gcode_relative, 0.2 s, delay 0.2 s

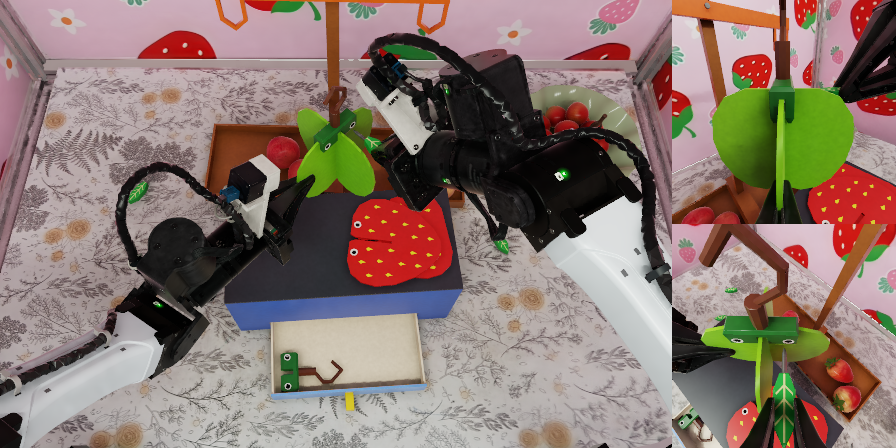R 360 -57 313, 52 53 -67, 72 -69 2, 15. L 352 41 254, 72 -70 2, -70 -72 0, 3. Camera 5 -6 867, 43 1 -90, 0 -100 -1

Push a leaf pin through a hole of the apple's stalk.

T1 G91 G1 X-0.3 Y0.0 Z-0.3 A0.0 B0.0 C0.0 S0.0
T2 G91 G1 X0.0 Y0.0 Z0.0 A0.0 B0.0 C0.0 S0.0
